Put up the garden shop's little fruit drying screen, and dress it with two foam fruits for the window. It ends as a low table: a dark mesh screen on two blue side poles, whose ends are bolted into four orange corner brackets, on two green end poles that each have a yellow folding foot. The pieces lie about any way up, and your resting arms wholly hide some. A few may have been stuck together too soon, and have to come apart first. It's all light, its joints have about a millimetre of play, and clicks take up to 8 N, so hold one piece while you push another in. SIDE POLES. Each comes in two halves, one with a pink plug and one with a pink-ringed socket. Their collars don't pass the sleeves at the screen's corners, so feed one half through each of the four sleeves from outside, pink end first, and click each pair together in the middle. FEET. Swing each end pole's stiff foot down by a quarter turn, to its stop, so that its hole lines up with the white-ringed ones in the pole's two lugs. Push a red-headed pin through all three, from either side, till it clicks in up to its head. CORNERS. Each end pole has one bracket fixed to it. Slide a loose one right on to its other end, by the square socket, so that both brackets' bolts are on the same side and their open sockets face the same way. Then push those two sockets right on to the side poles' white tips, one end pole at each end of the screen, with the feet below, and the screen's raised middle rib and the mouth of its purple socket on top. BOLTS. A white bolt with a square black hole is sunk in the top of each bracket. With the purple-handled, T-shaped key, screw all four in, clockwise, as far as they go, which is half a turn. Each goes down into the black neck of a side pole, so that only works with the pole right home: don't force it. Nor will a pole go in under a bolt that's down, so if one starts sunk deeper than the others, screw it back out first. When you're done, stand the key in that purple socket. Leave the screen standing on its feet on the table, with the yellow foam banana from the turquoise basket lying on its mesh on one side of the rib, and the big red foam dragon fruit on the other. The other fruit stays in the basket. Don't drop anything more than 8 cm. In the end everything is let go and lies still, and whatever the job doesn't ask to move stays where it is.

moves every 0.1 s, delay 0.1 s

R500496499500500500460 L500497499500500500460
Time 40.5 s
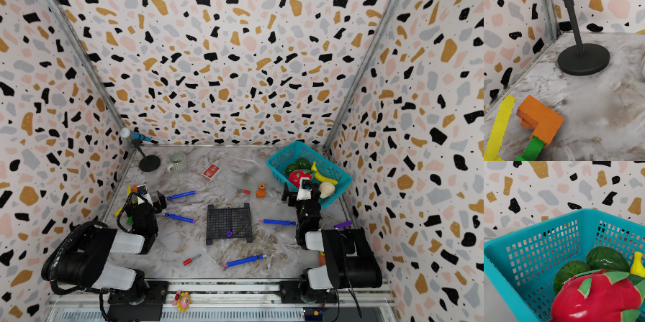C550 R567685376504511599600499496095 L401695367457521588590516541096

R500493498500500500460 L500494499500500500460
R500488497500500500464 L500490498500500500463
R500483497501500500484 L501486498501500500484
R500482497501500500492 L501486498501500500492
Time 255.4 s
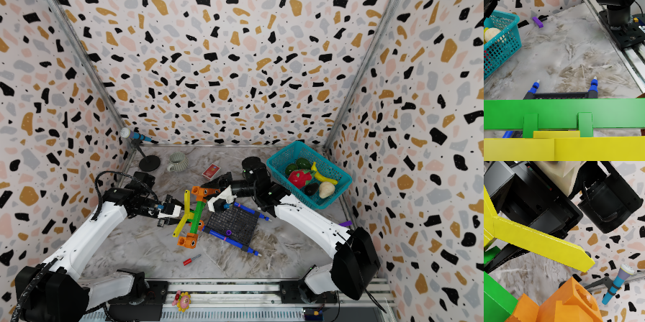C550 R473647341403524505482417553039 L464664327592538495483528406036

hold
R505498500 L499501504499499501490
R511497499 L499502508499497502490
R517495498 L498503513498495503490
R523493497 L498504517498494504490
R523496498495500500500 L497505521497492504490
R521500498490501500500 L497505525497491504490
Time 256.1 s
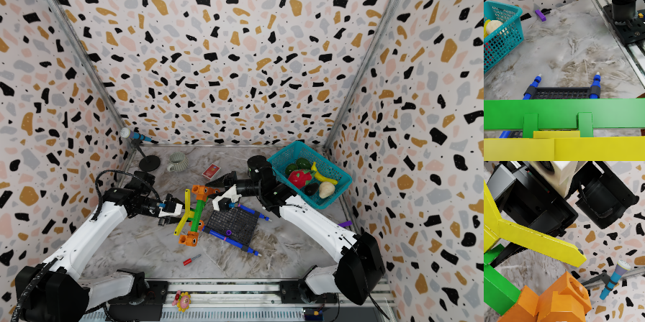C550 R480644341403523506484418554039 L464666330591541499487525404036

R514505499481503501500 L496504528497490504490
R510508500474504501500 L496503529497489504490
R505509502467506502500 L496501529498489504490
R503509504464507503500 L496499529499490504490
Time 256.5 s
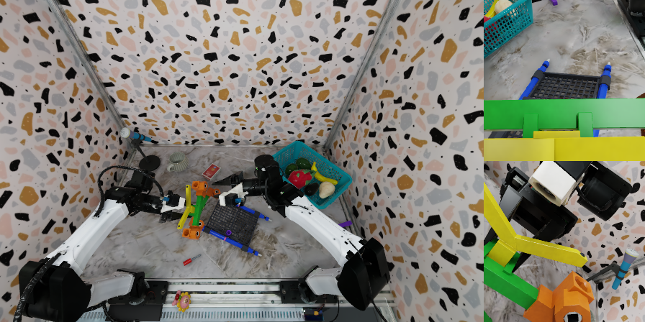C550 R483645342403524506488432573039 L463668336589545505495519402036

R501511505459509503500 L496497528500491503490
R500512507457510504500 L496495527501491503490
R499512510453512505500 L496493524503492502490
R498514512450513505500 L497492522503493501490
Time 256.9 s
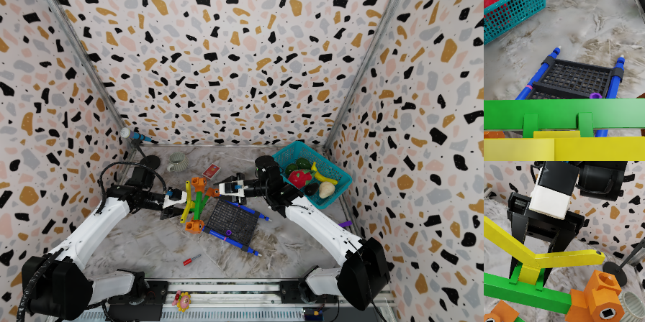C550 R483647342403525506496462592039 L462669340587548509502515401036

R497515514447514506500 L498492519504495501490
R497515515445515506500 L499492516504497500490
R497515515443516507500 L499492514505498500490
R497514516443517507500 L500491513505499500490
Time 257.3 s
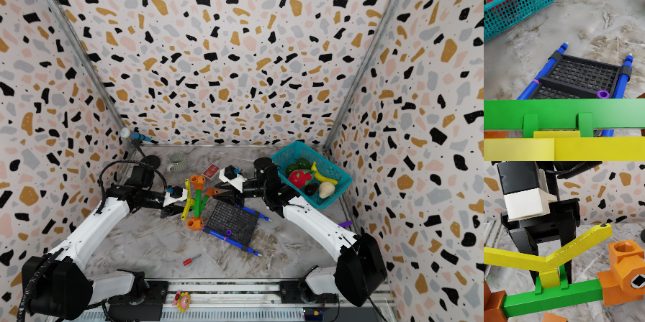C550 R482651344403525506510515598039 L461670341586549511505514401036

R497514516444517507500 L499491513505499500490
R497514517445517507500 L499491513505499500490
R497513516448516507500 L499493510504499500490
R497513516451516507500 L500496506503499500490
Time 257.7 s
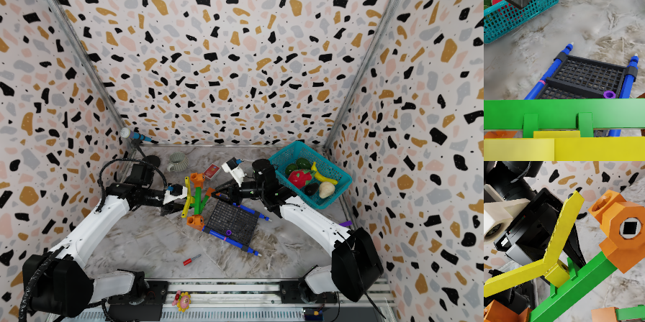C550 R481655347403525507523569568039 L461668344586549514506518402036

R496512515455515507500 L500498503
R495511515459514507500
R489511514466511506500
R483511514473510505500
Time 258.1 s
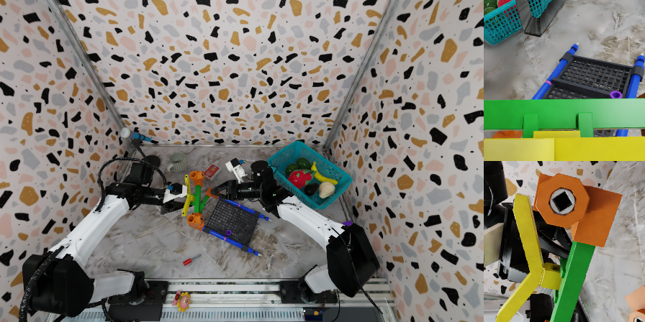C550 R480658349403524509526590534039 L461668345586549514506519402036

R485507512483507504500
R489502509492504503500
R495496508499503503500
R497495508503502502500
